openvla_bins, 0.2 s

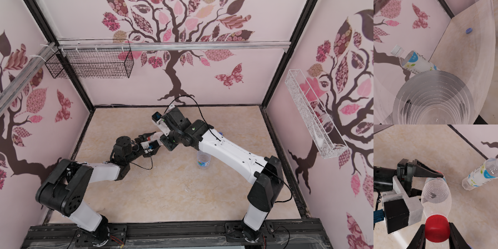R -84 55 779, -45 12 88, 65 -64 42, 31. L -148 72 897, 67 -42 62, 43 89 14, 59. Camera 881, -1 -64 -77

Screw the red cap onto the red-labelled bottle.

129 128 126 113 132 155 57 128 128 128 126 128 129 143
